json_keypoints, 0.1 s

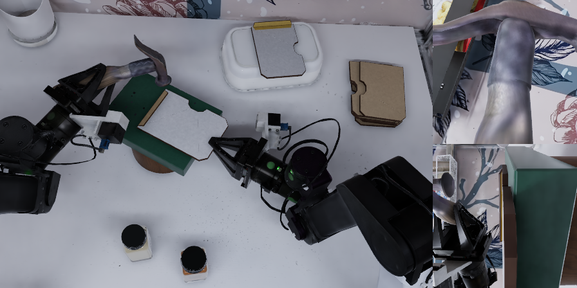R 349 -21 125, 48 88 -2, -1 -1 -100, 5. L 430 182 217, 79 -58 18, 0 -29 -96, 31. Camera -12 4 833, 45 -3 -89, 1 -100 4
{"right": {"points": [291.0, -125.6, 126.6, 349.1, -20.4, 137.2, 348.9, -20.7, 112.4]}, "left": {"points": [334.9, 252.4, 195.7, 429.8, 174.8, 193.0, 429.8, 189.7, 241.6]}}

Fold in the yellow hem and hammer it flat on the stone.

{"right": {"points": [290.9, -125.6, 126.5, 349.1, -20.4, 134.8, 348.9, -20.7, 114.8]}, "left": {"points": [333.5, 253.1, 194.9, 428.7, 180.2, 206.2, 428.8, 186.2, 225.9]}}
